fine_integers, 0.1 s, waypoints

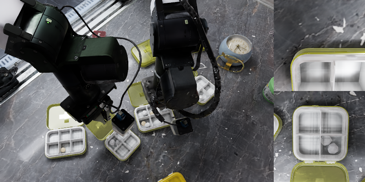R 303 -136 77, 32 0 -95, 1 -100 1, 7. L 374 -1 34, 9 -7 -99, -52 -85 1, 12. Camera 484 -221 569, -31 34 -89, 74 67 0
30273,-13613,7699,30955,240,5153,733,37445,-78,3390,29791,-8373,1567,1204

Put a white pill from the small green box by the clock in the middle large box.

30240,-13598,7716,30955,137,5212,712,37284,240,2038,29941,-8395,1205,2490
